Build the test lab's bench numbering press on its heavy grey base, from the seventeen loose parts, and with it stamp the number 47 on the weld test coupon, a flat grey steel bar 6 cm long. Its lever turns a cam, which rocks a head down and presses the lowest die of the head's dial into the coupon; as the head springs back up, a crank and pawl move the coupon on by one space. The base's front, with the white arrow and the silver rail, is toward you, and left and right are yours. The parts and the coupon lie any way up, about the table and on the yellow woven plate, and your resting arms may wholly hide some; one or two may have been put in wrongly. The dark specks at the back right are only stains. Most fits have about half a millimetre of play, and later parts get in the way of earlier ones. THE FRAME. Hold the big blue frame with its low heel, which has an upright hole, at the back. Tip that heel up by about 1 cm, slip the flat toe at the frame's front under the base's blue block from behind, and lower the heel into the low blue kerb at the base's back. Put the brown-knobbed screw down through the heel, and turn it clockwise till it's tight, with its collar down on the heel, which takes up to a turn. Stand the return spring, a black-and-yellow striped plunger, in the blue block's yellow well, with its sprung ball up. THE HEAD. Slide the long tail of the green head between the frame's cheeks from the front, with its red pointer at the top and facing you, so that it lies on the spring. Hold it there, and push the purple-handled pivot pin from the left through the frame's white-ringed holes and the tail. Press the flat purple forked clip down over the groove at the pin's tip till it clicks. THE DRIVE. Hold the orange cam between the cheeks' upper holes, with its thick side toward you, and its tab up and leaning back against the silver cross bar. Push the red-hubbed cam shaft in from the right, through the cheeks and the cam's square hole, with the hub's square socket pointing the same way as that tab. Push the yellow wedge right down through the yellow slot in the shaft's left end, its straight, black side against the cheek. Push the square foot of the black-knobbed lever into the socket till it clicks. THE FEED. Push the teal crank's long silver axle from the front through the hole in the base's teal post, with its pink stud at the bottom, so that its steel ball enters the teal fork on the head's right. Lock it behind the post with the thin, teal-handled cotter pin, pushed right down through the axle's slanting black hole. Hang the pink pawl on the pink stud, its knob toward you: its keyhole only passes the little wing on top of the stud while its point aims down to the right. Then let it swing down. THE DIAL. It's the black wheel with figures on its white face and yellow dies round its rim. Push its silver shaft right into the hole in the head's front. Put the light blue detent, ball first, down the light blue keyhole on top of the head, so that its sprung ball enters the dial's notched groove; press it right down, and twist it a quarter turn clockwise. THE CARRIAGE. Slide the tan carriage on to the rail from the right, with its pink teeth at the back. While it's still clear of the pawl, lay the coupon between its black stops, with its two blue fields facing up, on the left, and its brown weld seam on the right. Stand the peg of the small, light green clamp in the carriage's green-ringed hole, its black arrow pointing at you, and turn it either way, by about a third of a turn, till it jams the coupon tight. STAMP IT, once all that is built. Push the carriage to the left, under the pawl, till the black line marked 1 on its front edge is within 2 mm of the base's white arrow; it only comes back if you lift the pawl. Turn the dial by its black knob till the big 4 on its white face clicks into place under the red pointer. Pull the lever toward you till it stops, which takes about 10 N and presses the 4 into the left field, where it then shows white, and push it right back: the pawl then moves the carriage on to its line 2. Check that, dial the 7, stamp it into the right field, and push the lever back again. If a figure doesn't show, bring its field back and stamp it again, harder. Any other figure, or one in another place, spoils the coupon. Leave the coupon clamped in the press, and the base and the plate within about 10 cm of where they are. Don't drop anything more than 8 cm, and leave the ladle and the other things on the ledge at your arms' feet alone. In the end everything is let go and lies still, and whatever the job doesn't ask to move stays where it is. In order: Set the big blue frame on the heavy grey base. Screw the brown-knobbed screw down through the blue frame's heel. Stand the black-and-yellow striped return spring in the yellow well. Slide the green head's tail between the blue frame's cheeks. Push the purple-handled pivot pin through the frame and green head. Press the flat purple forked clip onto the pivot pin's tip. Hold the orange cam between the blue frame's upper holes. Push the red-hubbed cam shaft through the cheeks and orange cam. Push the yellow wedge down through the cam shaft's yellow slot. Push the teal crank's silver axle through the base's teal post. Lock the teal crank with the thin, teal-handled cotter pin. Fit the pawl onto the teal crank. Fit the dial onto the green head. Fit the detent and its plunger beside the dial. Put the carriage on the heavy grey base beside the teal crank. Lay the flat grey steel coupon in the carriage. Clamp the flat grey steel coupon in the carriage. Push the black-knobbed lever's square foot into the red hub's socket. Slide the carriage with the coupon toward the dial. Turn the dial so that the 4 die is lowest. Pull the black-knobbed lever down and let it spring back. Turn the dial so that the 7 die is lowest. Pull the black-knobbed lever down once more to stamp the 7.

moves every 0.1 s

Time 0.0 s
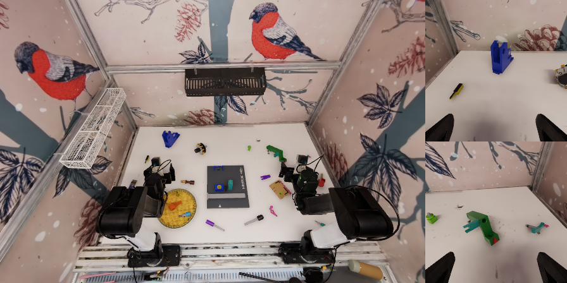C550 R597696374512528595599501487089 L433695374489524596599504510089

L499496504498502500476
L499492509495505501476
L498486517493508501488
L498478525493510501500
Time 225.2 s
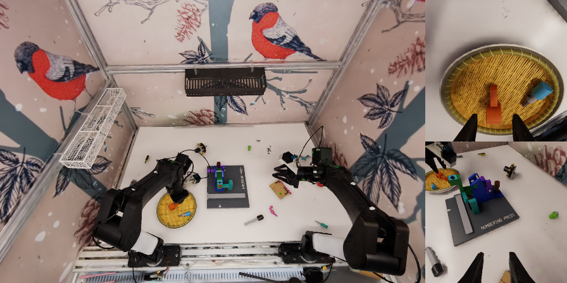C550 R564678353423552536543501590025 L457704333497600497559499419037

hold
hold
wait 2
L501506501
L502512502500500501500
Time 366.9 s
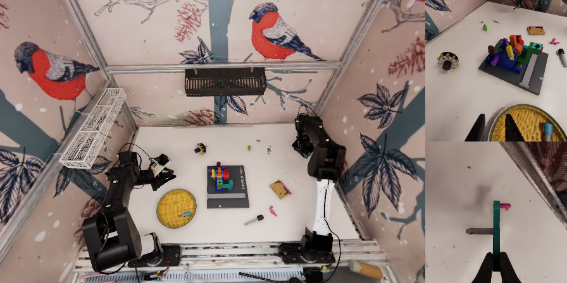C550 R623708392535593489563467429007 L456677350577551539545499411022

R499496500
R500496501
R500497502
R500496502
R500497502
R500497501
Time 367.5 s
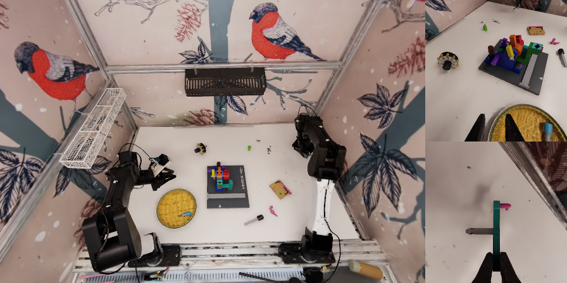C550 R623708392535593489563467429007 L456677350577551539545499411022

R500498500
R500498500
R500498500
R500498500
R500498500
R500498500
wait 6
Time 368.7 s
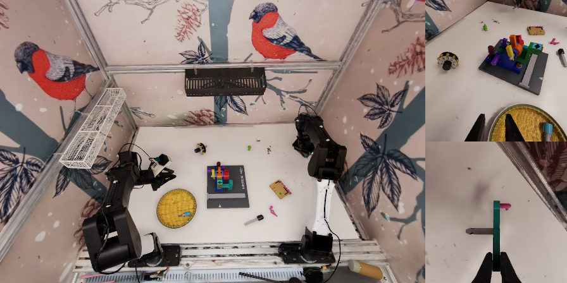C550 R623707392535593489563468429007 L456677350577551539545499411022

hold
hold
R487493497504499506494 L504502506496496500519
R474485494507498512494 L507505510492492500519
R473482495509498513494 L507506511492491501510
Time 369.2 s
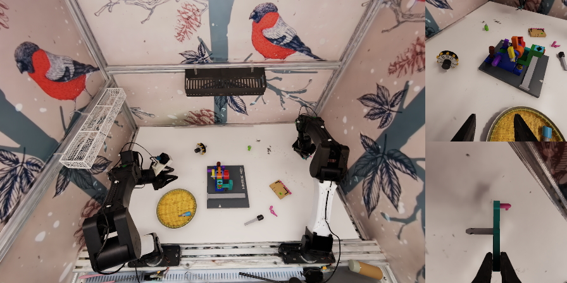C550 R621707389532594489564471429007 L456678351577551539547496412041

R468478498512497514494 L509504513491490502500
R463482497512496515494 L509502516490488503500
R461488495510496515494 L509502516490487503500
R459489495510496516494 L510499516490486503500
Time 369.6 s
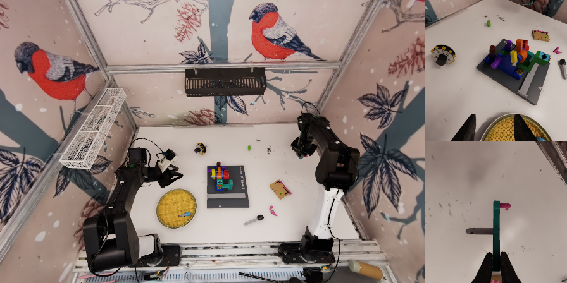C550 R610698385517599501569489428007 L462679354574555539554485417041

R458488495511497516494 L510496517490485503500
R456488493511497517494 L512494517490484503500
R455487492512498517494 L512491518491484503500
R455487493512499517494 L512485520492483503500
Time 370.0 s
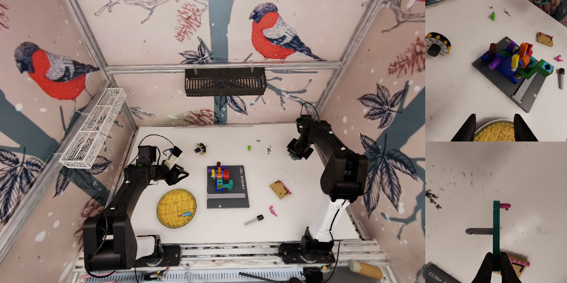C550 R598694379502599511572506431007 L468680355570562537562474426041

R454488492512499517494 L513481521493483503500
R465492498509500513494 L508483519496485503500
R465492498509500513494 L507484516496485503500
R463492497509500514494 L509484514495485503500
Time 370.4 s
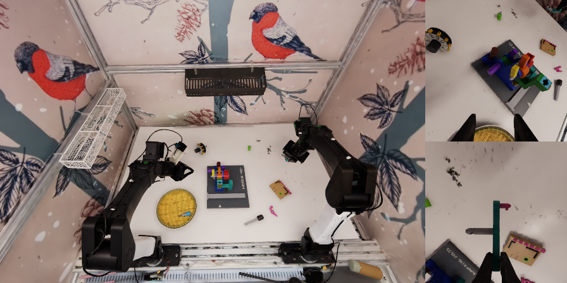C550 R589690375492598519572518433007 L472678356565565538569469435041

R457491491510499515494 L513481514494485503500
R465490496508500513494 L509482513496487503500
R465489497509500513494 L507486510494486503500
R463491497509500514494 L507489506492485503500
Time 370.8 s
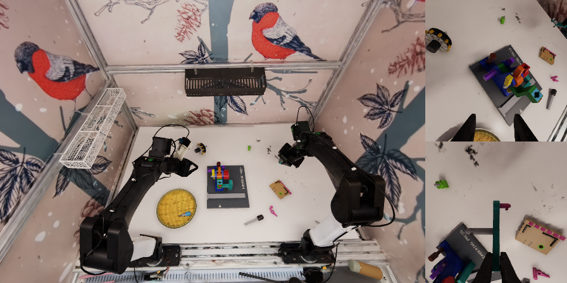C550 R578687369480595526570532437007 L477673357561569539575465445041

R457492490509499515494 L511488504490485503500
R464491496508499513494 L508489506493487503500
R464488498509500514494 L505491504492486503500
R462489498509500515494 L504493501491485503500
